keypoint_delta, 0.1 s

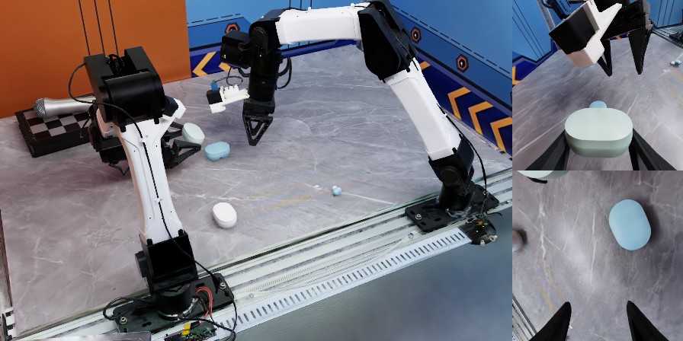R -3 710 1046, -16 96 -22, 0 23 97, 59. L -146 705 1020, 81 24 53, 50 18 -85, 58. Camera 790, 0 61 79, 100 0 0

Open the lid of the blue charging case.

R473493517494502502451487508 L478528489488516513489541491
